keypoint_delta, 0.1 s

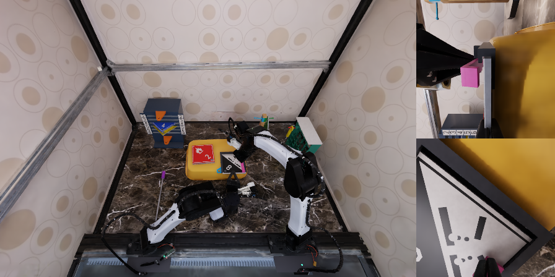R 167 779 506, -10 99 14, 76 -2 65, 0. L 125 802 428, 14 -1 99, 0 100 1, 5. Camera 879, -1 77 64, 100 1 0

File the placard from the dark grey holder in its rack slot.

R499511497506501487506502487 L497502467500495499500505499
